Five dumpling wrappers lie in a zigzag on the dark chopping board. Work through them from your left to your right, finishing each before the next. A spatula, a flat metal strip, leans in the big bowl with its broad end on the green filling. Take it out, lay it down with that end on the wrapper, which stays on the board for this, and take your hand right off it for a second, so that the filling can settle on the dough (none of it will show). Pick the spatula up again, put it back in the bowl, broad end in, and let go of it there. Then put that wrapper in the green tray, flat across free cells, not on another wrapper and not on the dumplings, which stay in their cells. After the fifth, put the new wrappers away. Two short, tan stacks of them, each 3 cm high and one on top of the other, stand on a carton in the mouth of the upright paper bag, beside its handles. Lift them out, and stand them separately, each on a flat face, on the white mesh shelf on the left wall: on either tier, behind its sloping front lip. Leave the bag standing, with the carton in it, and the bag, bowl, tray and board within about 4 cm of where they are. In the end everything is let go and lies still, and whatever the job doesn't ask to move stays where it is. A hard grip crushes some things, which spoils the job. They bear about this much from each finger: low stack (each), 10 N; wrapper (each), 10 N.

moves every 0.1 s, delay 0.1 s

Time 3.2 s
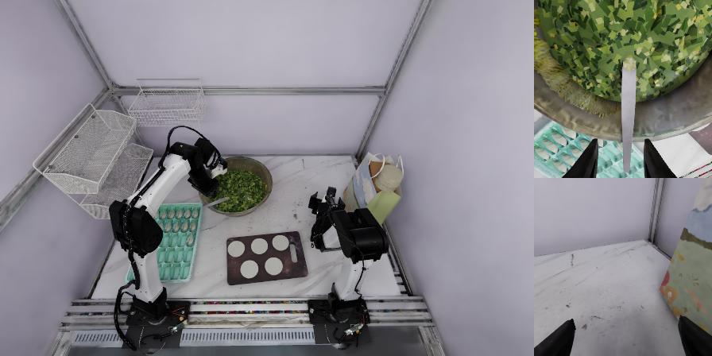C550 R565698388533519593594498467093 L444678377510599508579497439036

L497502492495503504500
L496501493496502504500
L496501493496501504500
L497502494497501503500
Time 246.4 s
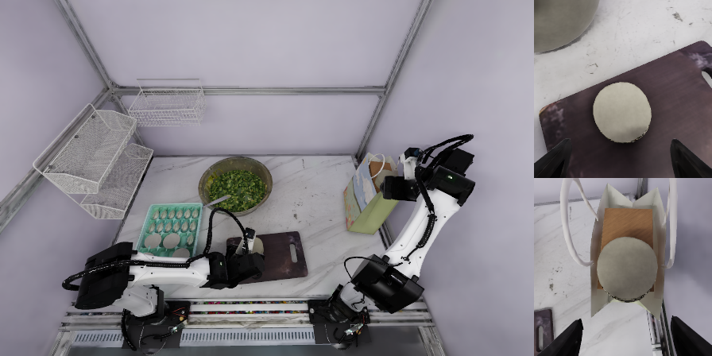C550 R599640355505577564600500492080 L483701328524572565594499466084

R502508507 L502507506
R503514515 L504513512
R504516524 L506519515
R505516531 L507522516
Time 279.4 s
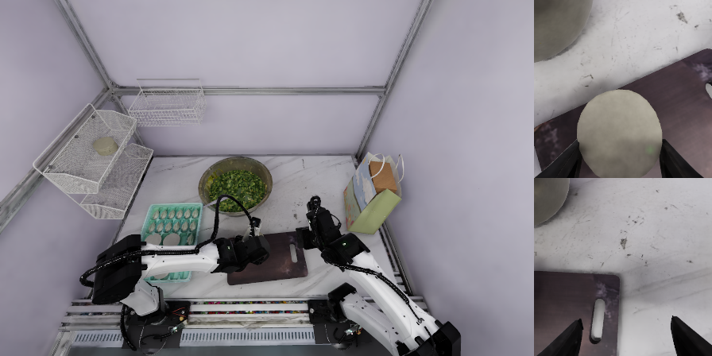C550 R537685339489578562598499518080 L487701335521578559594500466063

L471451510502491500500
L461440513503489499500
L453439513503488500500
L445446512502487503500
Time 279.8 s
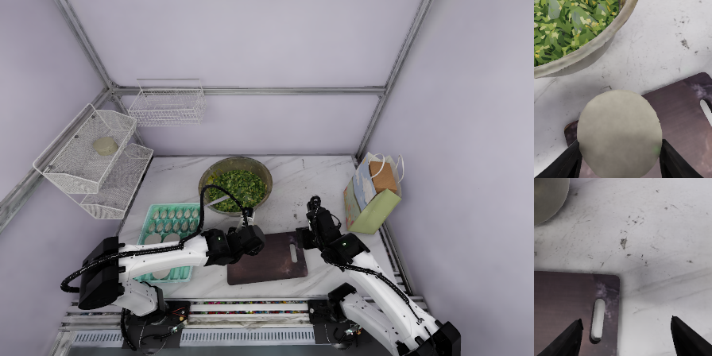C550 R537685339489578562598499518080 L480683340518575563597497476063

L441451511501487505500
L438456511501487505500
L435458511501488505500
L433461511501488505500
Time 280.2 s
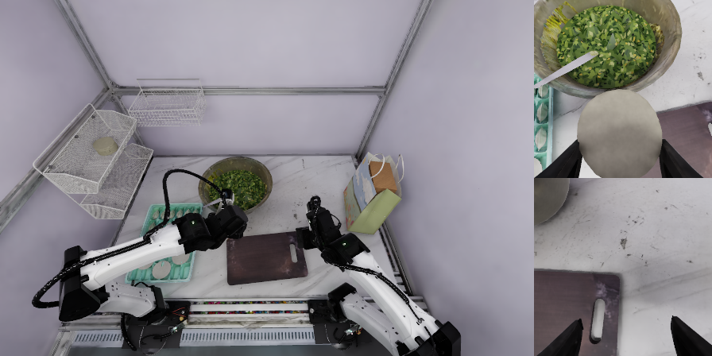C550 R537685339489578562598499518080 L463667346508573567600497491063

L434462511501490505500
L435463511501491505500
L437464510500492504500
L440465509500493503500
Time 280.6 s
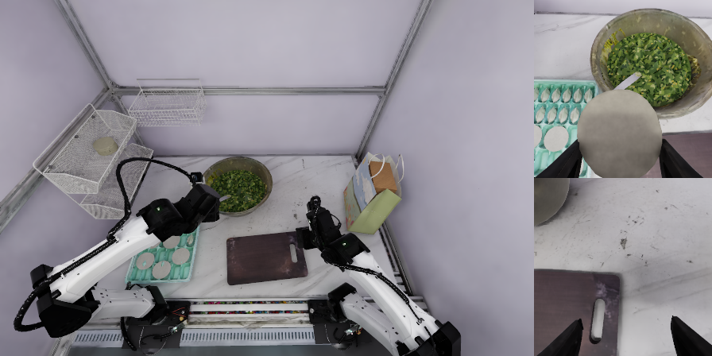C550 R537685339489578562598499518080 L442654352495571571600499508063

L444466509499494502500
L447467508499495502500
L449466509499496501500
L451467510499497501500
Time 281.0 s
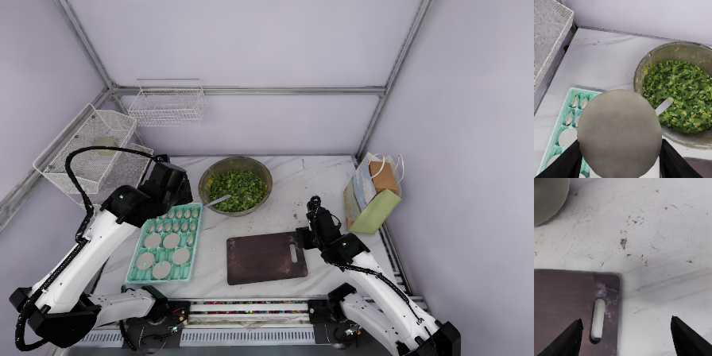C550 R537685339489578562598499518080 L421641357483568571597500524063

L453469512498497500500
L455471514498498500500
L457471515498498499500
L463475514499500499500
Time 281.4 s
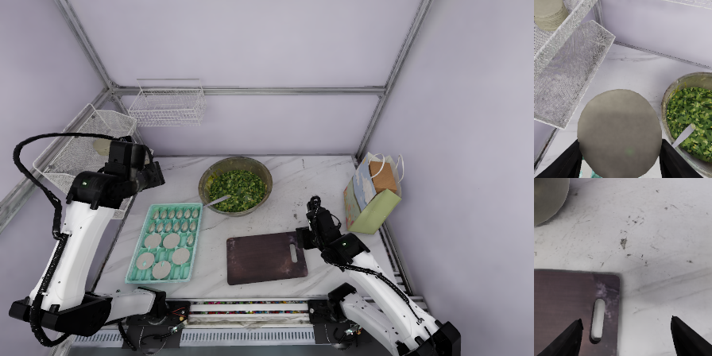C550 R537685339489578562598499518080 L401628362472566569593500538063

L470479513499501499500
L474483512499502499500
L486490509499504498500
L483492510500504498500
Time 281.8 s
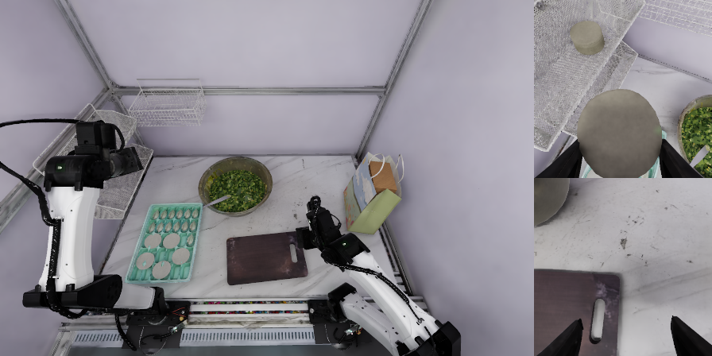C550 R537685339489578562598499518080 L388621366466566567589501545063

L480493511500504498500
L470489515501502498500
L481492514502504498500
L482497515502506498500
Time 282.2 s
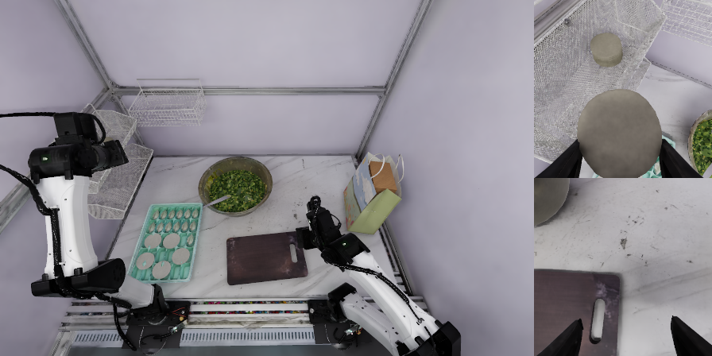C550 R537685339489578562598499518080 L377618368462566565587501549063

L480499515501508498500
L470497519503508498500
L480496518503508499500
L484499518503509499500
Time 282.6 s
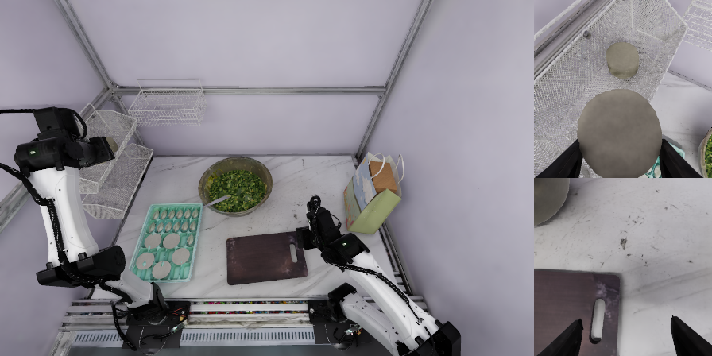C550 R537685339489578562598499518080 L366619370462568563586501551063

L485497519505509499500
L482495519506509499500
L485494517506507500500
L490493518506508500500
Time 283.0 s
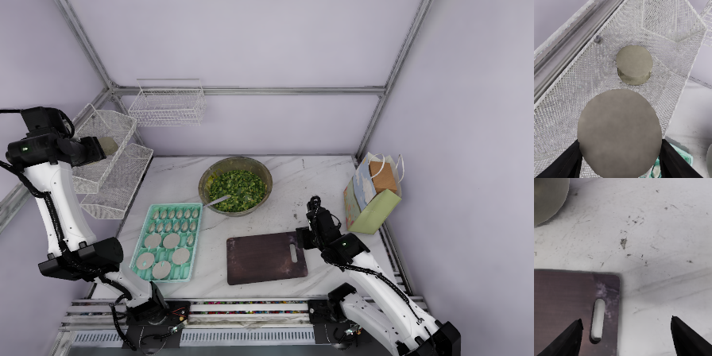C550 R537685339489578562598499518080 L359621373463569562587501550063

L494491517507508501500
L492490516507508501500
L492491514506507501500
L494491515506507501500
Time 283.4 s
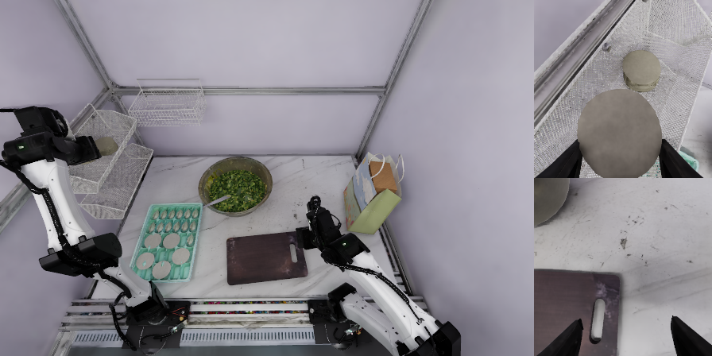C550 R537685339489578562598499518080 L355621375464569563587501549063

L496493514506507500500
L497493513506507500500
L496492513506506500500
L497491513506506500500
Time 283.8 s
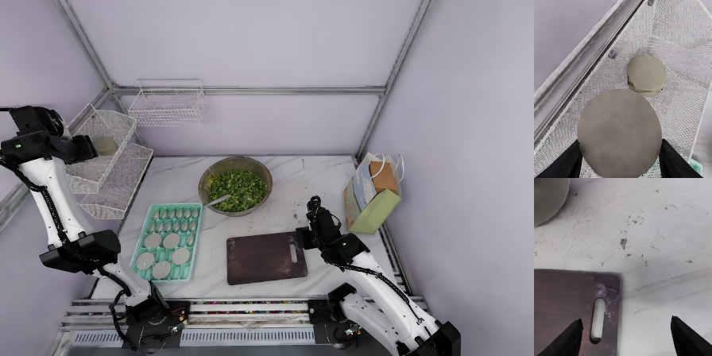C550 R537685339489578562598499518080 L352622376464569564588501548063

L500492512506506500500
L503493510505506500500
L504493509505506500500
L504493509505506500500
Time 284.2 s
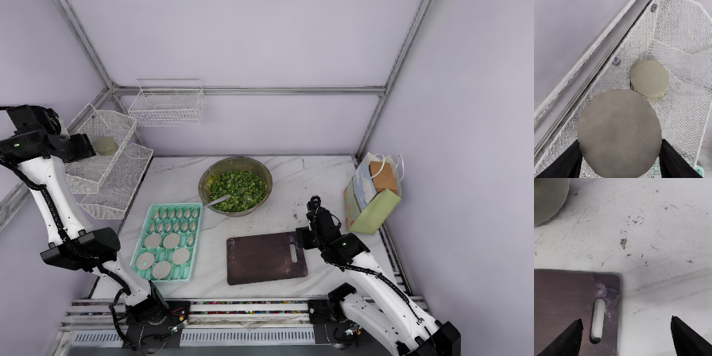C550 R537685339489578562598499518080 L351622377464568564588501548063

L504493509505506500500
L503493508505505500500
L502494506504504500500
L502497504503503500500
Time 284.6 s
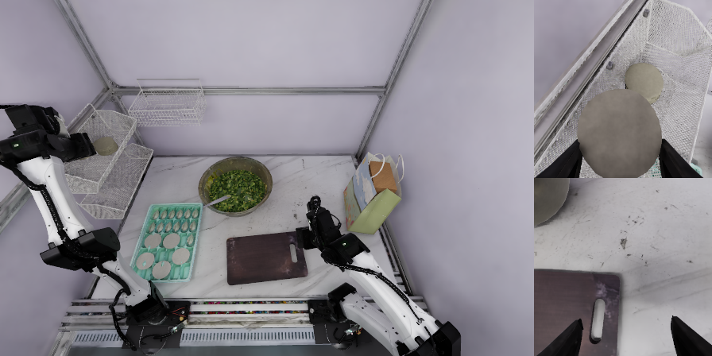C550 R537685339489578562598499518080 L352620378467566568590499544063

L501499502
hold
L501497497
L501496497
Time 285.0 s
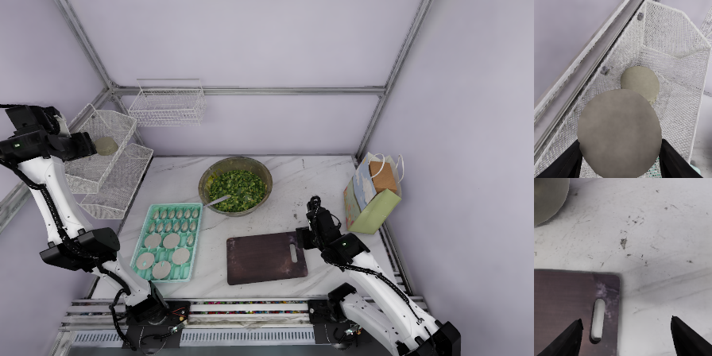C550 R537685339489578562598499518080 L352621380469565569590498543063

L501496496
L501496496
L501497497
L501498497
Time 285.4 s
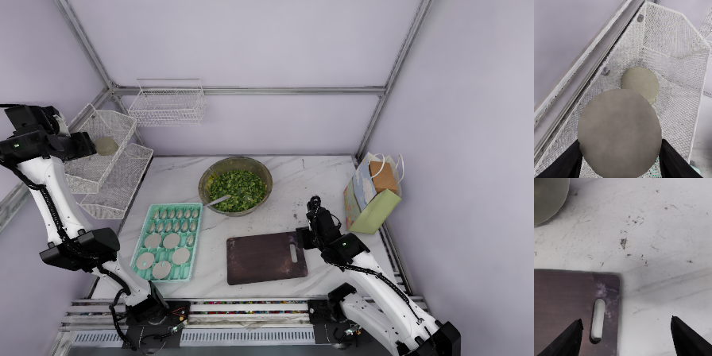C550 R537685339489578562598499518080 L352620380469565569590498543063

L501499498
hold
L500502500
L499503500
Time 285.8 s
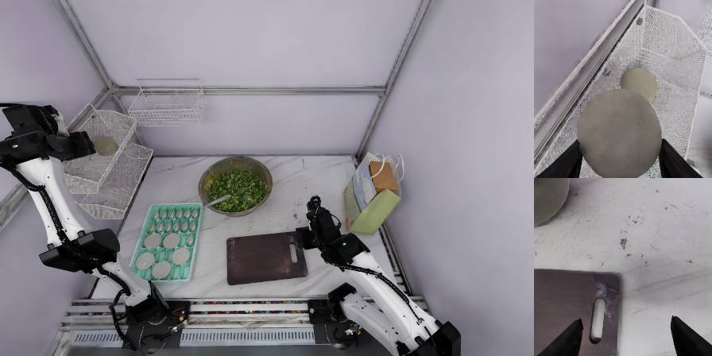C550 R537685339489578562598499518080 L352620379468564570590498543063

L499503500
L499503500
L499503500
L500503500
L500502500
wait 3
L499512501495500498500
L499523501491500496500
L498531502489500494500
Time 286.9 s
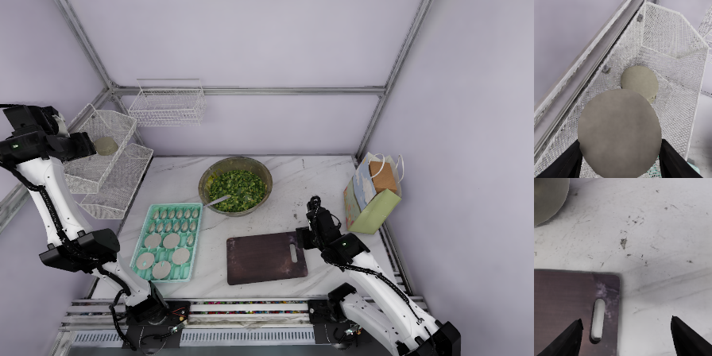C550 R537685339489578562598499518080 L353621378469566568590498543063

L497535504488500494500
L498530503490500495500
L498525502492500497500
L499521501493500498500
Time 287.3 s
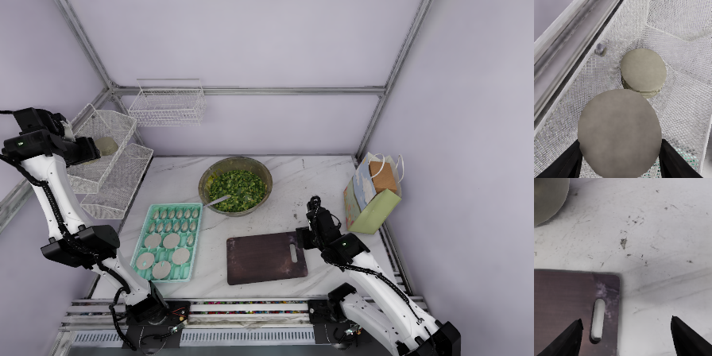C550 R537685339489578562598499518080 L352628379473573562590497543063

L499521501493500498500
L499517502494500499500
L499516502495500499500
L499518502495500498500
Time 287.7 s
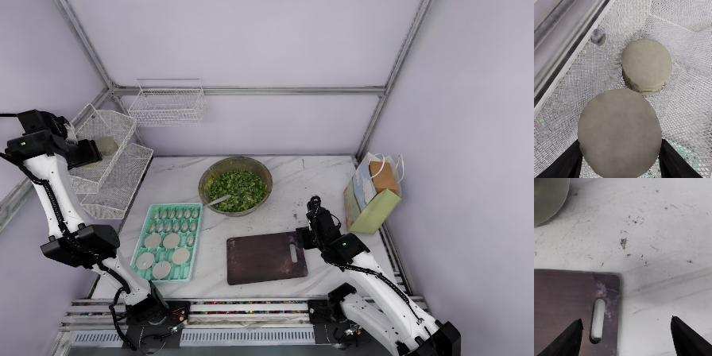C550 R537685339489578562598499518080 L352631379473576560590497544063

L499519502494500498500
L499516503495500499500
L499513503496500499500
L498513502497500499500
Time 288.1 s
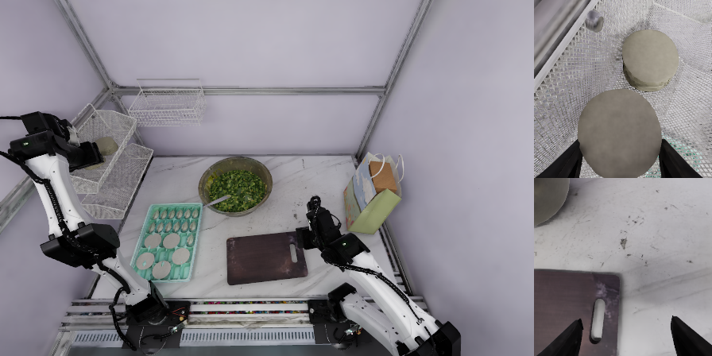C550 R537685339489578562598499518080 L352634379474578557590497544063

L498512502497500499500
L499510503
L500503503
L500503503499501501510
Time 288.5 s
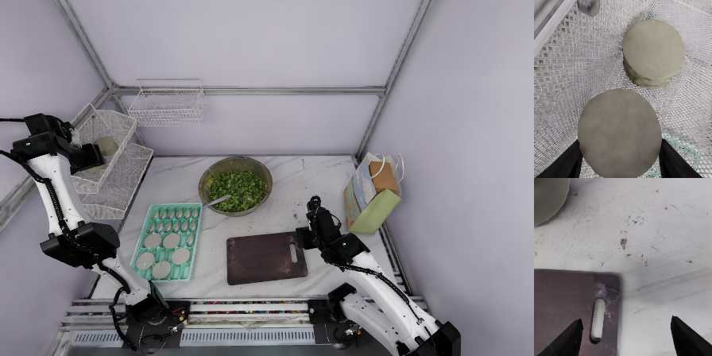C550 R537685339489578562598499518080 L352636379475579556590497544063

L499503503499500501510
L498503502499500501507
L499504501
L500505500
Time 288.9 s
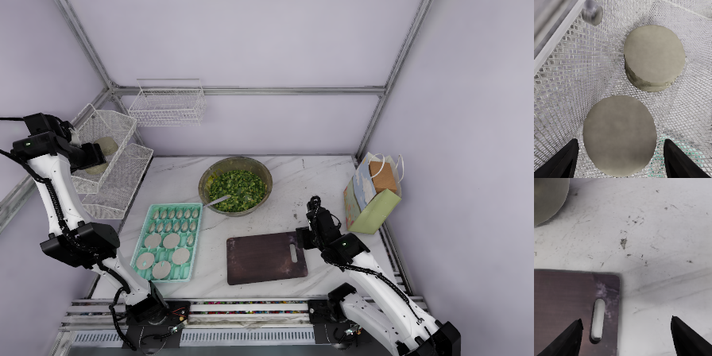C550 R537685339489578562598499518080 L351636379474578557590498544072

L501505500
L501505500
L501505500
L501505500
L501504500
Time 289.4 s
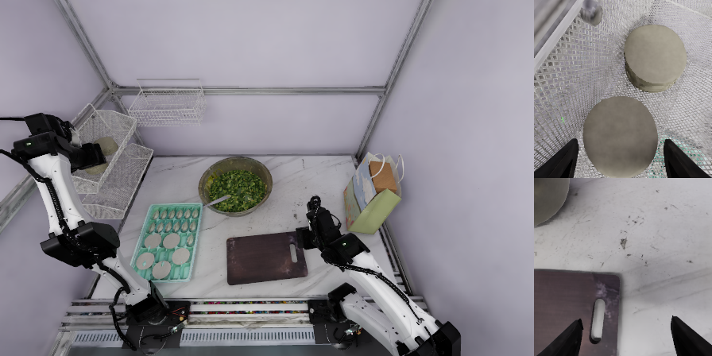C550 R537685339489578562598499518080 L351636379474579556590498544072

L501503499
L501502499
L501502499
L501502499
hold
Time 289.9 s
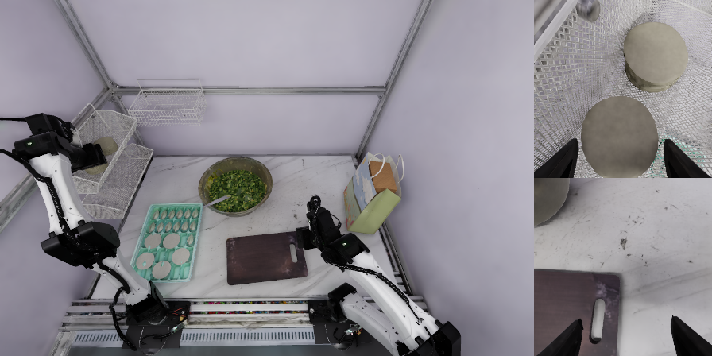C550 R537685339489578562598499518080 L351637379474579555590498544072

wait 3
L500491499502500501500
L500482499505500502500
L501467498509500504500
L502455498514500506500
L514457493513500506500
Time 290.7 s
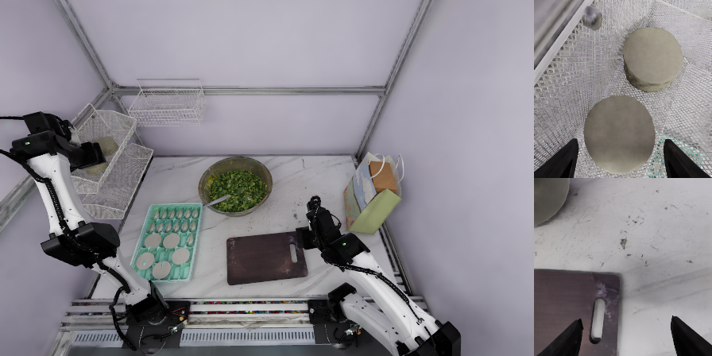C550 R537685339489578562598499518080 L351632379472576559590499544072

L527462489512500505500
L530464488511500505500
L534466486511499504500
L533473486510497504500
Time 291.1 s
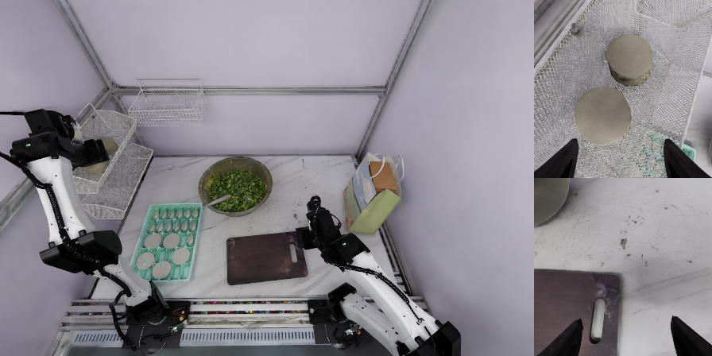C550 R537685339489578562598499518080 L361626376472572563591499541072

L537483485507497502500
L524484490506497502500
L522482489507496502500
L525484488506495501500
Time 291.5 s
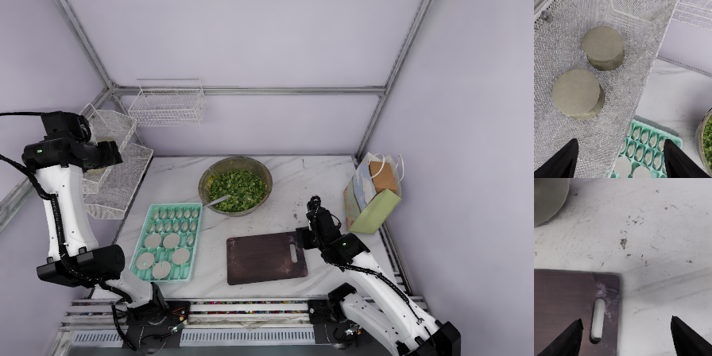C550 R537685339489578562598499518080 L372625373472572564592500540072

L534486484505496501500
L538484482506496501500
L531486479505495501500
L523489481504493500500
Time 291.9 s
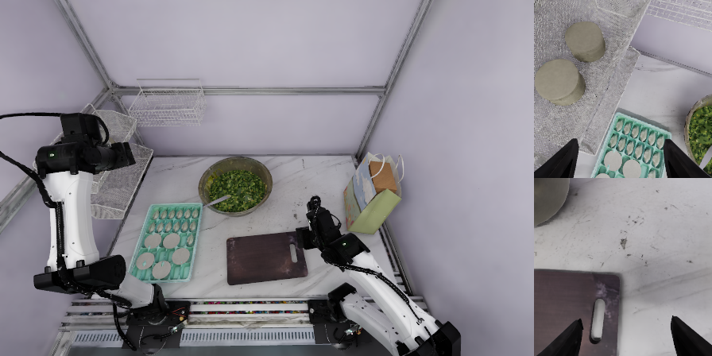C550 R537685339489578562598499518080 L386623370473570566593500538072

L511492486503493500500
L508494488503493500500
L507494488502494500500
L509493488503496500500
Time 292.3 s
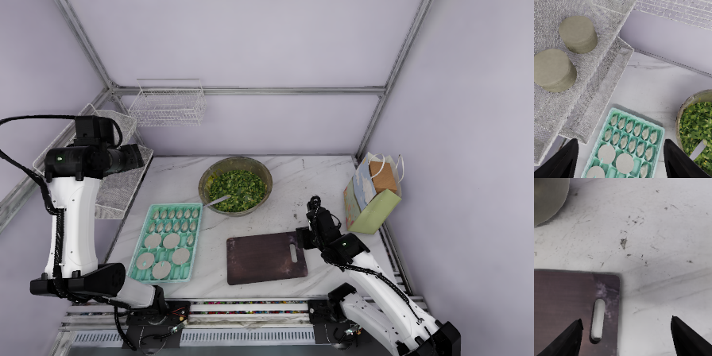C550 R537685339489578562598499518080 L392624368471571565592500540072

L507491488503496500500
L504490488504496500500
L504491489504496500500
L504491489503496500500
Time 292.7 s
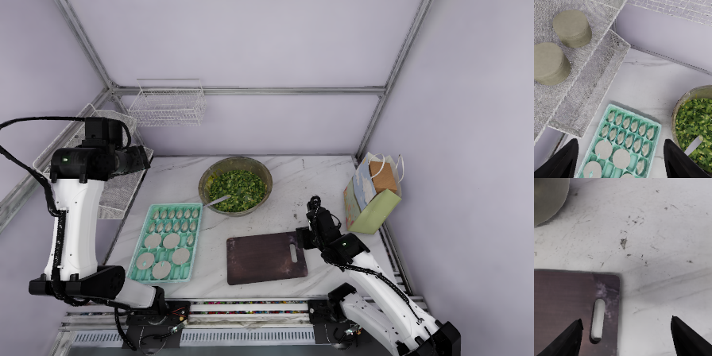C550 R537685339489578562598499518080 L395623366471571565592500540072

L504492489503496500500
L503492490503496500500
L500491492504496500500
L497491492504496500500
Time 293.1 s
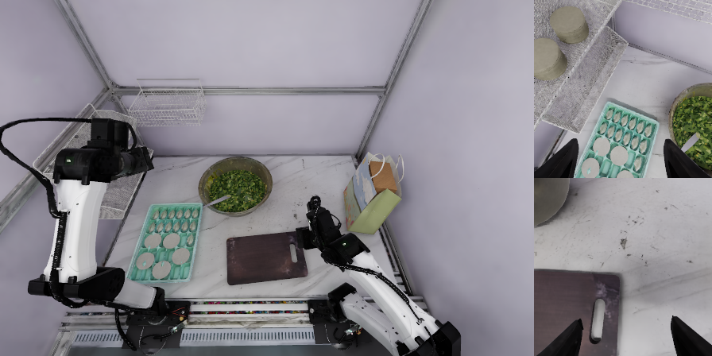C550 R537685339489578562598499518080 L398624365471571564591500541072

L496490493504497500500
L496491493503497500500
L496491493503497500500
L496491494503497500500
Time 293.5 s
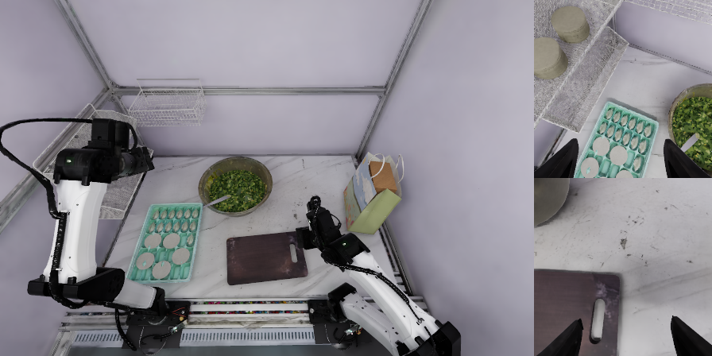C550 R537685339489578562598499518080 L398624365470571564591500542072

L497491495504498500500
L498491496503499500500
L498493497
L499497500
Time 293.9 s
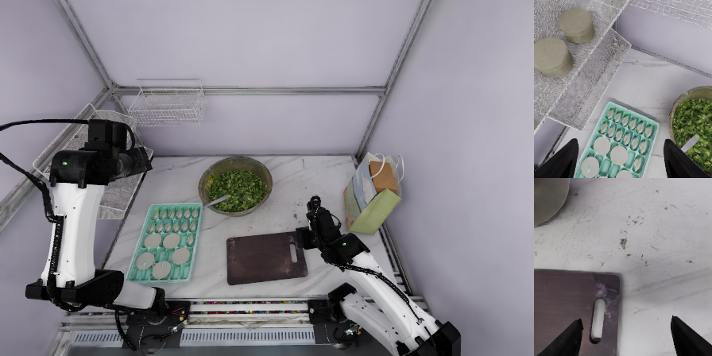C550 R537685339489578562598499518080 L397621363469569566590499543072

hold
L500502501
L500502501
L500502502
L500502502
L500502501
L501502502
L501502502
L501502502
L500502501
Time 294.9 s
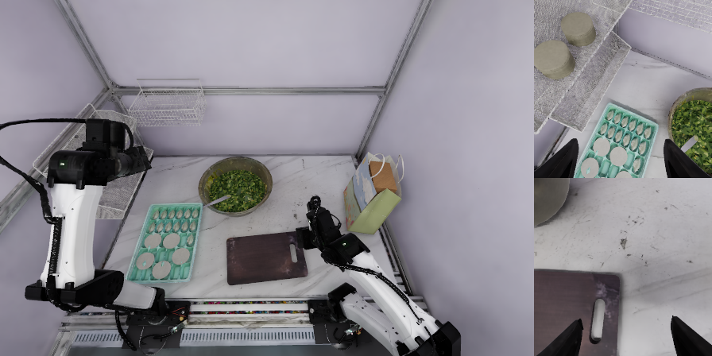C550 R537685339489578562598499518080 L397621363469569566590499543072

hold
hold
hold
hold
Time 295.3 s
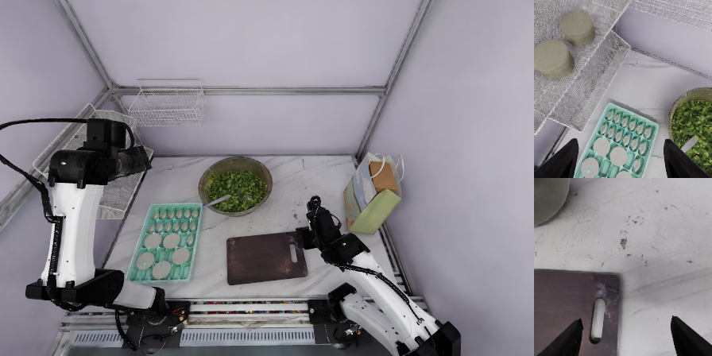C550 R537685339489578562598499518080 L397621363469569566590499543072

hold
hold
hold
hold
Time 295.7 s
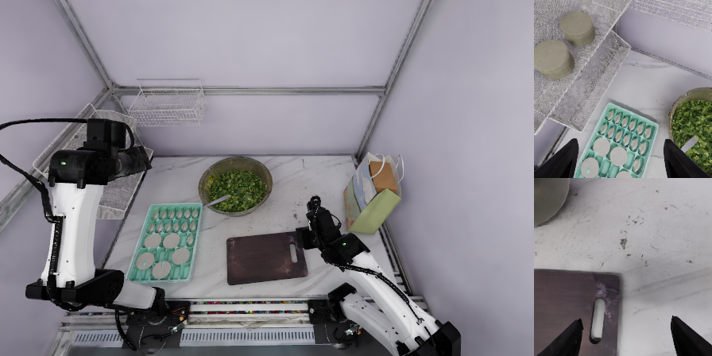C550 R537685339489578562598499518080 L397621363469569566590499543072

hold
hold
hold
hold
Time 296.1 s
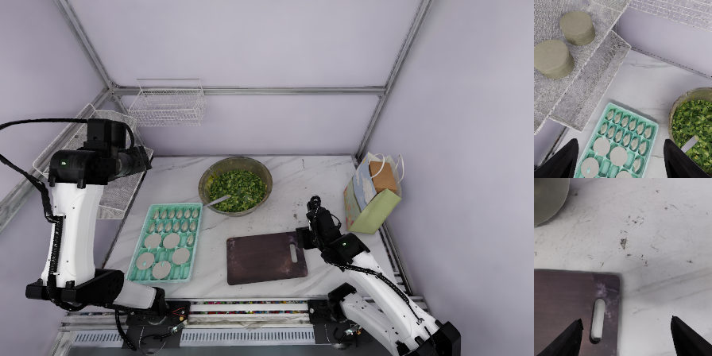C550 R537685339489578562598499518080 L397621363469569565590499543072

done
